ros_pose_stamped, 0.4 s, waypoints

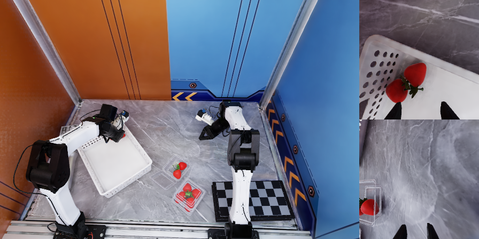R 438 -196 80, -6 63 -77, 72 -51 -47, 23. L 441 236 87, 45 0 -89, -45 -86 -23, 44. Camera -141 -108 920, 64 3 -77, 3 -100 -1
right_pose: {position: {x: 0.4385, y: -0.1964, z: 0.0802}, orientation: {x: -0.863, y: -0.376, z: -0.107, w: 0.319}}
right_gripper: {position: 0.0232}
left_pose: {position: {x: 0.4414, y: 0.2358, z: 0.0868}, orientation: {x: -0.939, y: 0.254, z: -0.224, w: 0.060}}
left_gripper: {position: 0.0439}

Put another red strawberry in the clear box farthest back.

right_pose: {position: {x: 0.4388, y: -0.1966, z: 0.0801}, orientation: {x: -0.862, y: -0.376, z: -0.109, w: 0.321}}
right_gripper: {position: 0.0220}
left_pose: {position: {x: 0.4493, y: 0.2417, z: 0.0763}, orientation: {x: -0.936, y: 0.251, z: -0.237, w: 0.066}}
left_gripper: {position: 0.0429}
